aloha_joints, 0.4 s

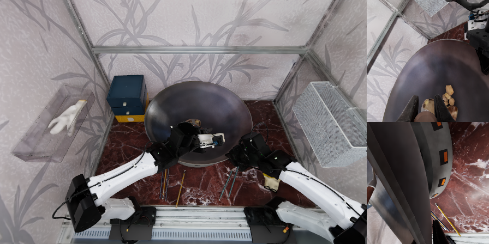R joints 34 59 44 -38 -9 94, 225 -127 164, 43 46 -78, -70 -37 -61, 6. L joints -51 73 60 -6 -2 48, 264 -31 303, 60 -73 -33, -66 -22 -71, 19. Camera -117 70 881, 60 1 -80, 1 -100 -1
[-0.895, 1.281, 1.056, -0.102, -0.038, 0.838, 0.22, 0.591, 1.026, 0.775, -0.656, -0.158, 1.642, 0.07]

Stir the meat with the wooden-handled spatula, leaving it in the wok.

[-1.015, 1.237, 1.135, -0.321, -0.102, 0.672, 0.00, 0.591, 1.026, 0.775, -0.656, -0.158, 1.642, 0.00]
